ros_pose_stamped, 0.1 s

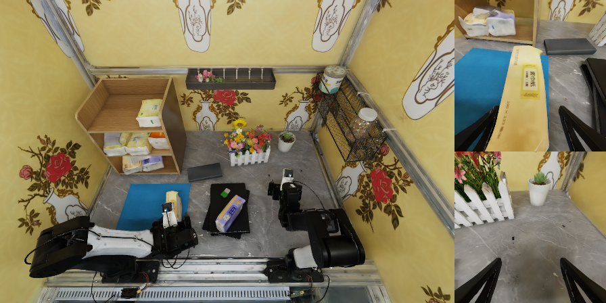R 344 -311 70, 89 -12 -44, -13 -99 1, 89. L 194 165 56, 84 13 -53, 16 -99 1, 89. Camera -136 -64 882, 64 1 -77, 0 -100 -1
right_pose: {position: {x: 0.3444, y: -0.3109, z: 0.0701}, orientation: {x: 0.846, y: -0.050, z: 0.530, w: 0.038}}
right_gripper: {position: 0.0888}
left_pose: {position: {x: 0.1941, y: 0.1650, z: 0.0557}, orientation: {x: -0.871, y: -0.074, z: -0.485, w: 0.035}}
left_gripper: {position: 0.0888}

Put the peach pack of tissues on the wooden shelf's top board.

left_pose: {position: {x: 0.1954, y: 0.1699, z: 0.0507}, orientation: {x: -0.869, y: -0.076, z: -0.488, w: 0.040}}
left_gripper: {position: 0.0473}
